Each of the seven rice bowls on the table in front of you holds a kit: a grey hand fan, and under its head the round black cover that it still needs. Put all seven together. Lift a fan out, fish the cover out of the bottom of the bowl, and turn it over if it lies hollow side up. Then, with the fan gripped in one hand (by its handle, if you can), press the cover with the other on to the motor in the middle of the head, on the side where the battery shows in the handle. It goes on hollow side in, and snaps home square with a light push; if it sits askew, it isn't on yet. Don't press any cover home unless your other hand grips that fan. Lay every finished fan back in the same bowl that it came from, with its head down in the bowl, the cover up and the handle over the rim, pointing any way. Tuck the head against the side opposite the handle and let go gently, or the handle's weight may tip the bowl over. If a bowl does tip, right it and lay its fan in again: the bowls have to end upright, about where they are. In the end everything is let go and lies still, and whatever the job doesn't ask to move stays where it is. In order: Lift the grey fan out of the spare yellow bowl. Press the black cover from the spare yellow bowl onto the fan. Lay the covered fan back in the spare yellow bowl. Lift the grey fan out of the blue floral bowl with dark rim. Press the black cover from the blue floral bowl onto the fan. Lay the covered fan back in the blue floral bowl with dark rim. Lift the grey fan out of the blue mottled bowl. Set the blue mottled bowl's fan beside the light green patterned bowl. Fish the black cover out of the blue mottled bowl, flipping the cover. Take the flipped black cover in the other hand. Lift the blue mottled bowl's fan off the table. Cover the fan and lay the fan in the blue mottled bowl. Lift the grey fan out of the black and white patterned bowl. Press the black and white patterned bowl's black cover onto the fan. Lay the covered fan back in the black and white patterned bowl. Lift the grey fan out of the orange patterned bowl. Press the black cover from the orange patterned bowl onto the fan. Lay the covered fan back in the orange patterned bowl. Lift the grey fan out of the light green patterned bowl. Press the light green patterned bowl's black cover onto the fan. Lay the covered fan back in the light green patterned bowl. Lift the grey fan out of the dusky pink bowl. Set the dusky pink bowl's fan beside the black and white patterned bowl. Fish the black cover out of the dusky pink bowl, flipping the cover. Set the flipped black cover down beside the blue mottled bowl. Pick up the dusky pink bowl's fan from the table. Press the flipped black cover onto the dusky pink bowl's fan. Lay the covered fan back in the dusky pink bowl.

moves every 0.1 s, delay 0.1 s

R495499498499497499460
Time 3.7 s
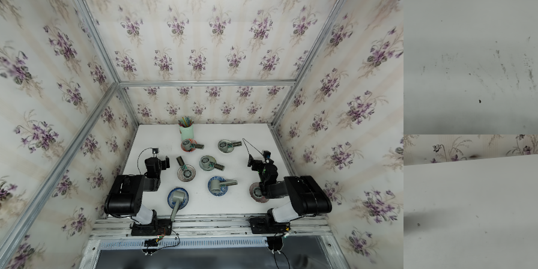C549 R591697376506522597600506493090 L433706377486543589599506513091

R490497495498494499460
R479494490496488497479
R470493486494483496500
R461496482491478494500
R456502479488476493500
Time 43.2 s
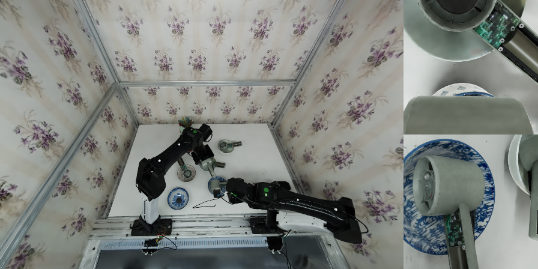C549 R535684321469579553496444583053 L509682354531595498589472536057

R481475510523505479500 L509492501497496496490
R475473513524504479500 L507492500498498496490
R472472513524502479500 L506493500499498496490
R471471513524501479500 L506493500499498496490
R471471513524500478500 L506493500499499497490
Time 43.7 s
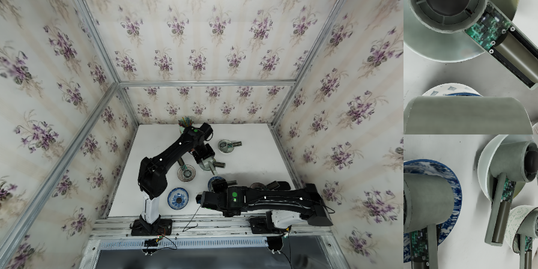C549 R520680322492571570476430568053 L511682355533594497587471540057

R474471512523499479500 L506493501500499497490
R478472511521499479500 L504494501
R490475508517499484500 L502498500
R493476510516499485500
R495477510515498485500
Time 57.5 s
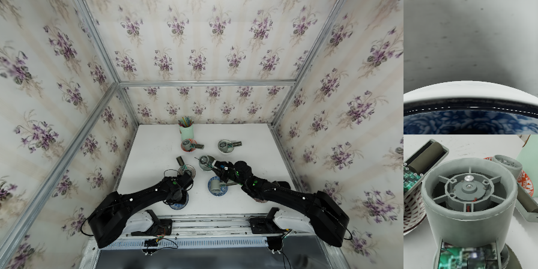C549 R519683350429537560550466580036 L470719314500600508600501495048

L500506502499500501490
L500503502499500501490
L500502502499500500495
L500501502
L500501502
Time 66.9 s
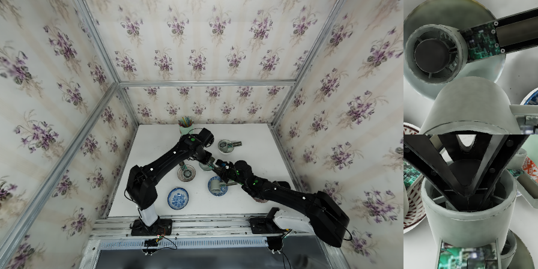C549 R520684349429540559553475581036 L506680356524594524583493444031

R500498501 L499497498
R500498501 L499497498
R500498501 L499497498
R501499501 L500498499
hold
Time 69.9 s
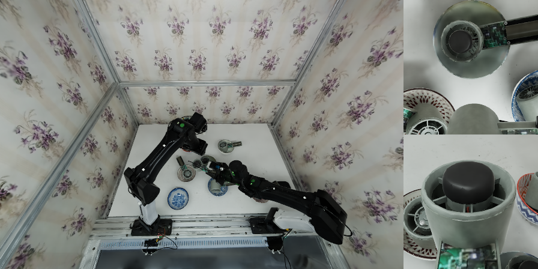C549 R509680342421540547541476588036 L498660358523595523587491451059

R473521466486485493490 L495494504
R473524465486484493490 L495493505
R473526464486484493490 L495493505
R476525467487486493490 L495493505
R478525469488487494490 L496495504
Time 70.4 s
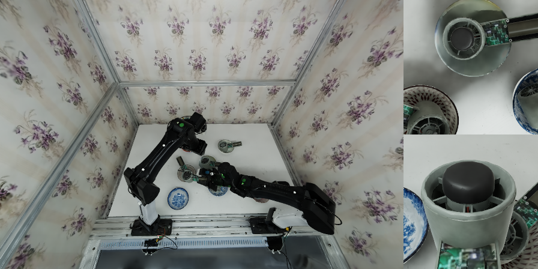C549 R497684331417549526522485596036 L497659358523595523587491452059

R482523473489488495490 L497497503
R484522477490489495490 L498499502
R489517482492492496490 L498499501
R491514483493493497490
R493512485493494497490
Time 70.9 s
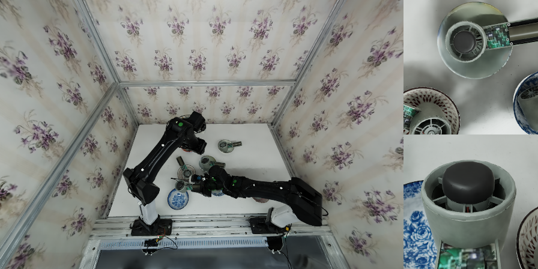C549 R489691323416554512509492599036 L497658359523594524587491452059

R493512486494494497490
R493511487494494497490
R494511488494495497490
R497510490495496498490
R498511490495496497490
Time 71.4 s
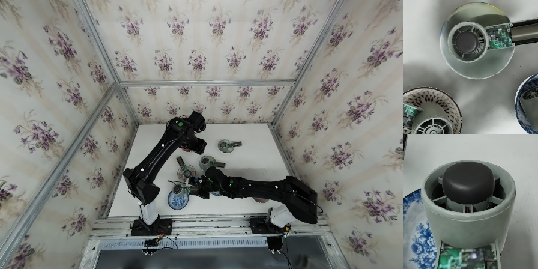C549 R486692320416555506504495600036 L497658359523594524587491452059

R497511490495496497490
R496512489495496497490
R497510490495496497490
R499508492495497498490
R500506494496498498490
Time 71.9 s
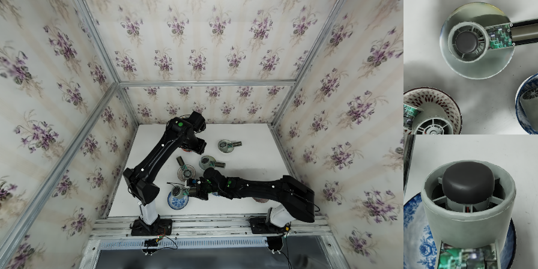C549 R485694318417555503502497600036 L497658359523594524587491452059

R501507495496498498490
R501507495496498498490
R501507495496498498490
R501506496497498498490
R502505497498499498490
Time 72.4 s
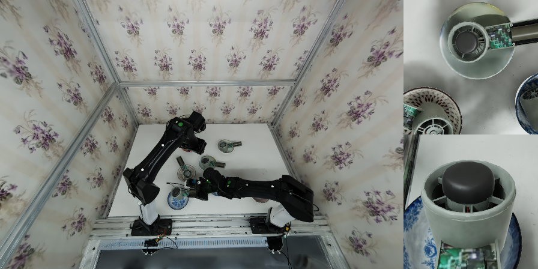C549 R485694317417555501500498600036 L497658359523594524587491452059

R502503498
R502503499
R502503499
R501502500
hold
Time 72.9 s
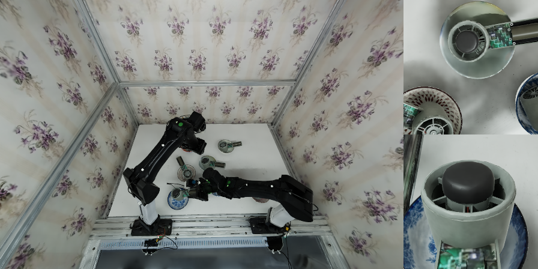C549 R485695317417556499499500600036 L497659359522595524587491452059

hold
hold
hold
R498506499
R496512498500500501490
R493518497
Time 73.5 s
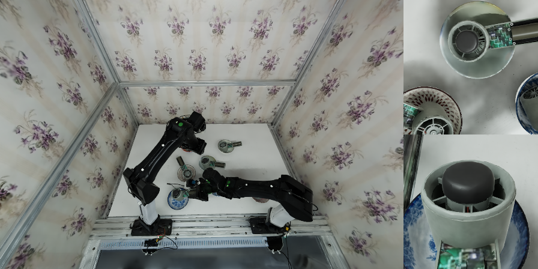C549 R485696316418557499499500600036 L497659359522595524587491452059

R492519497500501503490
R494518497501501503490
R498513498501501503490
R498510500501501503490
R498509501501501503490
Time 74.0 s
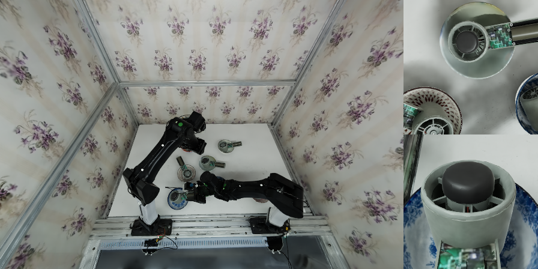C549 R482702315417556498499502600036 L497658359523594524587491452059

R499511500
R500513499
R502510498
R501510498
R501511498
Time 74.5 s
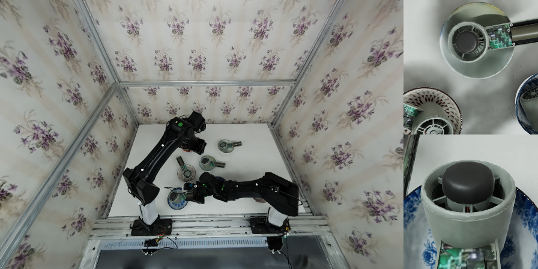C549 R480705316416555498499502600036 L497658359523594524587491452059

R502511498
R503509498
R504506499
R504505499
R505506499
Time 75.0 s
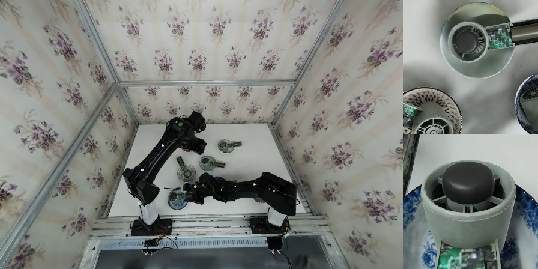C549 R479706315416554498498502600036 L497658359523594524587491452059

R505506499
R504505499
R502502500
hold
hold
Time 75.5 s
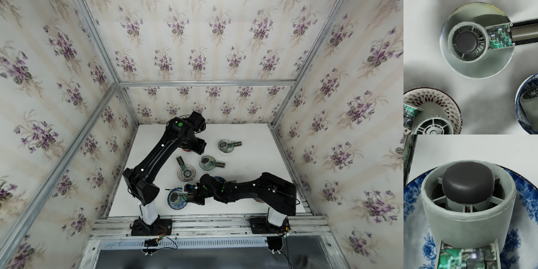C549 R481707315416555499499501600036 L497658359523594524587491452059

hold
hold
hold
R500500500500500499515
R500500500500500500515
R500499500500500500514
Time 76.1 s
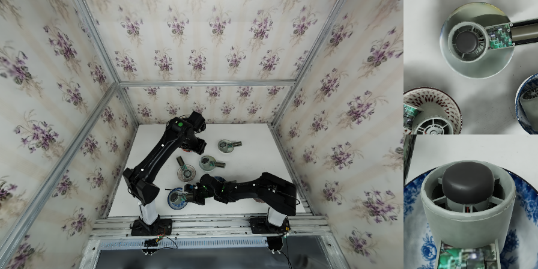C549 R481707315416554499499501600036 L497658359523594524587491452059

hold
R502503499
R502503499
R502503499
R502503499
R505493499
R508483499
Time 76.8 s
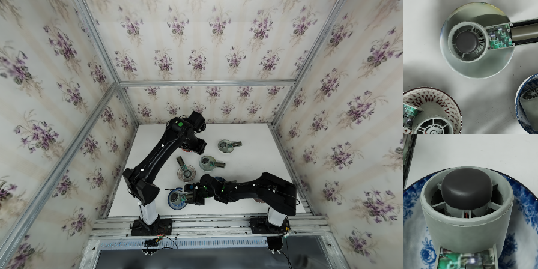C549 R480707315416554499499501600049 L497658359523594524587491452059

R513469502500501499500
R516459506501502500500
R519458508
R521465519500505500500
R524473526500508499500
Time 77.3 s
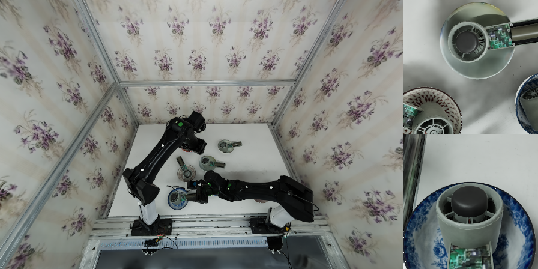C549 R485694316415553501502500600049 L497658359523594524587491452059

R526479531499509498500
R519484524500507498500
R519485526500507499500
R521487529501508500500
R525488535501510501500
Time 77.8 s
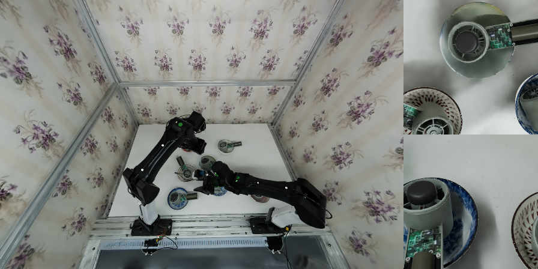C549 R494688326417555510514502599049 L497658359523594524587491452059

R520488529502508501500
R521490527501508501500
R523493529501508500500
R526493534501510501500
R522494529502508501500
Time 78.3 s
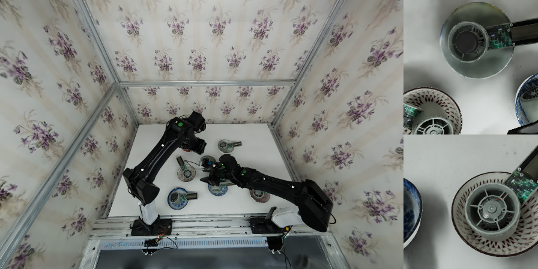C549 R502686337419555521526502596049 L497658359523594524587491452059

R521493527502508501500
R522493528502508501500
R526493533501510501500
R522493528502508501500
R520491528502508501500
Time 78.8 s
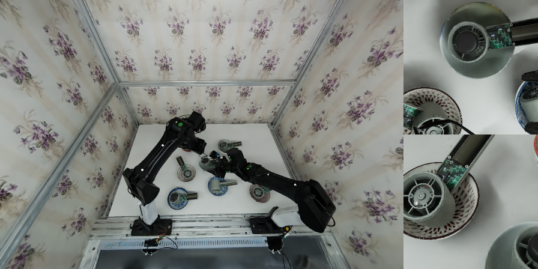C549 R512686350423555533541502591049 L497658359523594524587491452059

R521490531502508501500
R524489535502509501500
R526491540502511501500 L502503498500503501519
R525495539501510500500 L504506495500507501519
R517498528500507500500 L504505494500507501510
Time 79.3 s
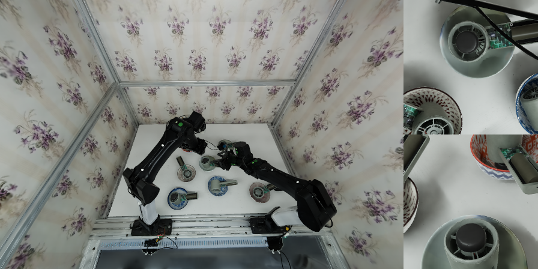C549 R523683364429554546555502584049 L497659359522595524587492452072

R516497525501506500500 L509509489501512501500
R515496523501506500500 L514511484502518501500
R513496522501505500500 L517516478502523501500
R512497521501505500500 L521517476503527500500
R508498514501503499500 L522518477503529500500
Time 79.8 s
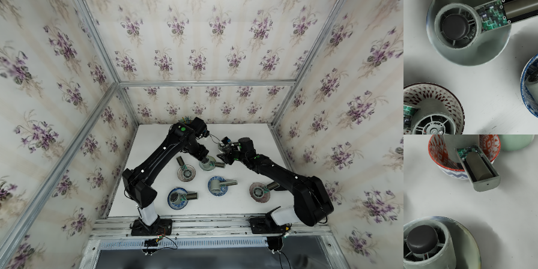C549 R529682372433554552562502578049 L498665353522596519578495438077

R504499510 L523518478503529500500
R503498508 L524518478503530499500
R503499508 L523519477503530499500
R503499507 L522519476502530499500
R503499507 L523517476502529499500
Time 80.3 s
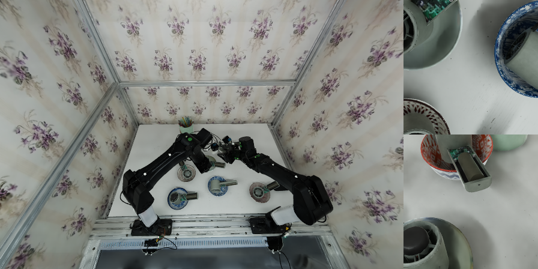C549 R530682373434554552563502578049 L504675344524596512552497415077

R502499506 L522516478502528499500
R502499504 L519515479502525499500
L515511484501520499500
L513509486501517499500
L512507488500514499500
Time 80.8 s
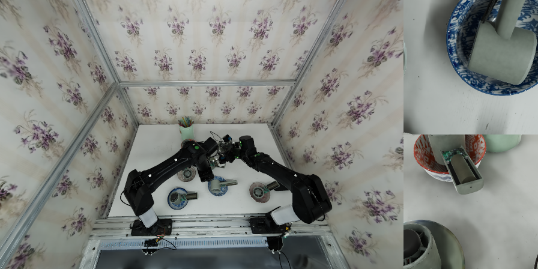C549 R531682375435554553564501577049 L510682337525597506524500403077

L510508488499513499500
L508507489499510499500
L508508489498509500500
L509508488498509500500
L509508488498509500500
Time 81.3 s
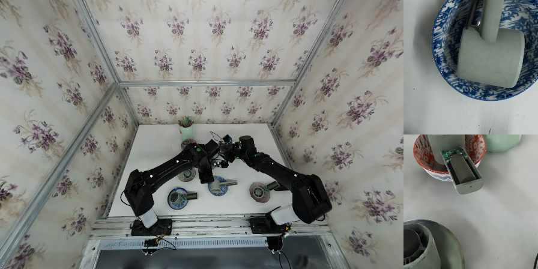C549 R531682375435554553564501577049 L512684335525597505513502401077

L507508490498507500500
L506508491497506500500
L506508491497506500500
L506507491497505500500
L505507492497504500500
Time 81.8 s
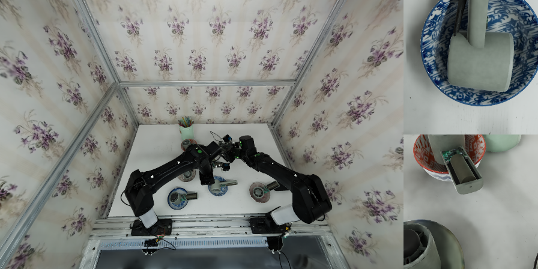C549 R531682375435554553564501577049 L513685333526597504506503400077

L505506493497503500500
L504506493497502500500
L504505493497502500500
L504505493497502501500
L504504495497502501500
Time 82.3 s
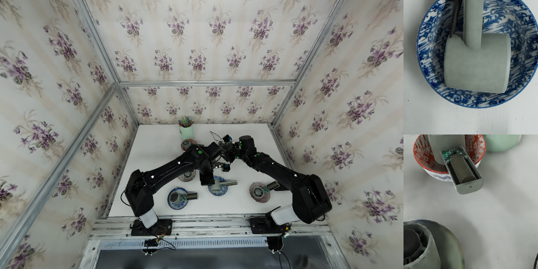C549 R531682375435554553564501577049 L514685333526596503505502400077

L502504497
L501503499
hold
hold
hold
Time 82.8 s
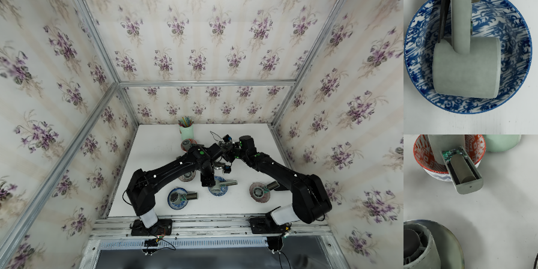C549 R531682375435554553564501577049 L514687331525597501503500400077

hold
hold
hold
hold
hold
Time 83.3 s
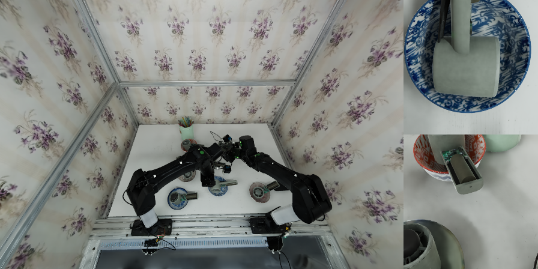C549 R531682375435554553564501577049 L515686331525597500503500400077

L503508500501500499500
L506515501502500498500
L511529502503500498500
L513537502504500497500
L514531504505500497500
L513528507505499497500
L513523510505498496500
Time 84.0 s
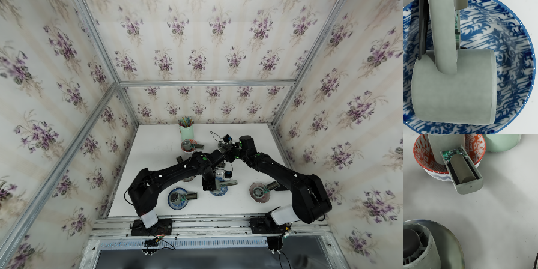C549 R531682375435554553564501577049 L517696330526597500500500400077

L511523509504497497500
L507519507504497499500
L506517506503497499500
L504515506503497499500
L503515505502498500500
